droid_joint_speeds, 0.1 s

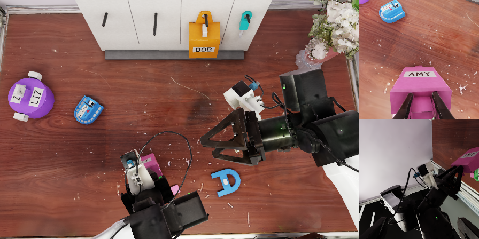R joints 18 85 83 -64 -71 35, 242 -68 313, -13 95 -30, -14 -31 -94, 90. L joints -69 91 68 -65 -40 -91, 200 82 137, 59 20 -78, 37 -93 4, 24. Camera 159 2 859, 24 -1 -97, -2 -100 1

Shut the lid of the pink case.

[0.00, 0.00, 0.00, 0.00, 0.00, 0.00, 0.06, -0.06, 0.00, -0.03, 0.01, -0.10, -0.06, 0.77]
